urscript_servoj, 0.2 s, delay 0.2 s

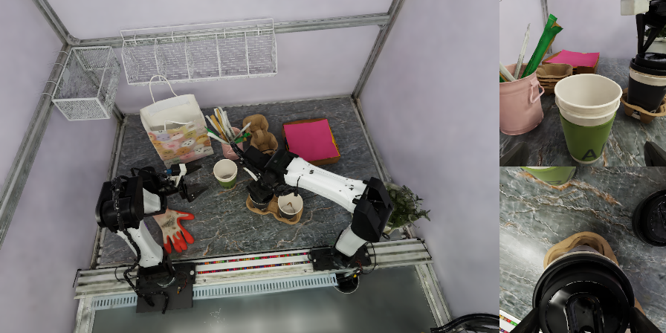R joints 50 92 78 -63 4 13, 229 -53 150, 20 13 -97, 58 -81 1, 70. L joints 6 108 28 62 80 17, 316 167 114, 25 -97 -4, -97 -25 1, 92. Camera -145 6 979, 49 -2 -87, -9 -100 -2
servoj([0.8724, 1.6097, 1.3697, -1.0958, 0.0710, 0.2264]) # right
rq_move(63) # right
servoj([0.1021, 1.8778, 0.4867, 1.0885, 1.4039, 0.2976]) # left
rq_move(2) # left

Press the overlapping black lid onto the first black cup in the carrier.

servoj([0.8731, 1.6122, 1.3682, -1.0819, 0.0704, 0.2272]) # right
rq_move(67) # right
rq_move(0) # left
